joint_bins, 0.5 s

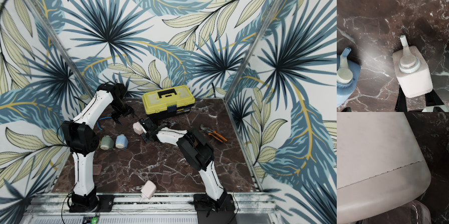R joints 45 124 82 -12 3 3, 380 67 24, 44 39 -81, 66 -75 0, 58. L joints -13 128 128 -90 10 -53, 415 181 147, -5 -17 -98, 64 -76 10, 78. Camera -42 -63 801, 62 -2 -78, -1 -100 1

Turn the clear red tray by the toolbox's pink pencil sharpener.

142 129 134 110 166 187 47 127 153 153 130 140 81 214
